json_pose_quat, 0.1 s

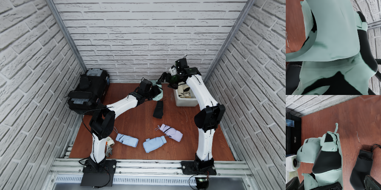R 494 -114 262, 41 52 -75, -1 -82 -57, 93. L 462 -73 200, 58 -66 -48, 2 -58 81, 64. Camera -94 29 861, 62 1 -78, 1 -100 -1
{"right": {"position": [0.494, -0.114, 0.262], "rotation": [0.293, -0.933, 0.070, -0.197], "gripper": 0.093}, "left": {"position": [0.462, -0.073, 0.200], "rotation": [0.434, 0.849, 0.146, 0.265], "gripper": 0.064}}

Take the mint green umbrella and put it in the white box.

{"right": {"position": [0.495, -0.114, 0.257], "rotation": [0.289, -0.935, 0.072, -0.193], "gripper": 0.094}, "left": {"position": [0.462, -0.073, 0.198], "rotation": [0.430, 0.850, 0.147, 0.267], "gripper": 0.023}}
